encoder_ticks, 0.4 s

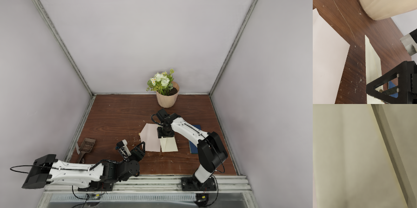R joints 34 96 71 -52 -2 27, 273 -106 93, 10 13 -99, 14 -98 -12, 54. L joints -85 67 31 1 -58 -92, 170 36 178, 88 -35 -31, 8 -55 83, 61. Camera -107 -60 903, 63 0 -77, 0 -100 -1
2437,3141,2857,1452,2023,2359,54,1085,2808,2403,2059,1384,1006,61

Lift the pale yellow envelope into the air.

2449,3238,3065,1366,1918,2627,51,1085,2808,2403,2059,1384,1006,62
